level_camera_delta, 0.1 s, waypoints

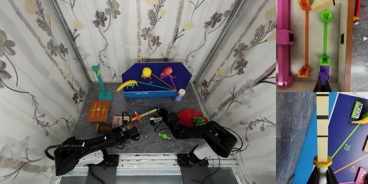R 171 780 454, -42 25 87, -31 -94 12, 14. L -79 850 256, -1 94 35, 100 1 0, 6. Camera 912, 1 78 63, 100 -1 0

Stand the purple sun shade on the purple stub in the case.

R501500501500500500486 L502504501500500500494
